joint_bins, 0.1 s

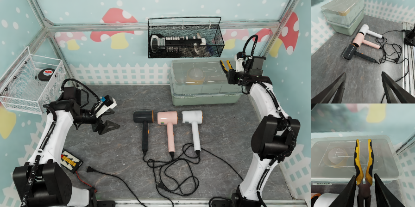R joints -8 114 105 -26 -12 -6, 574 -355 255, 82 7 -57, 6 -100 -3, 35. L joints 7 82 74 -64 50 66, 308 213 244, 29 -74 -61, -92 -38 2, 76. Camera -121 32 893, 62 0 -78, 0 -100 0

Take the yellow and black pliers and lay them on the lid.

129 137 140 123 133 132 0 128 128 128 128 128 128 208
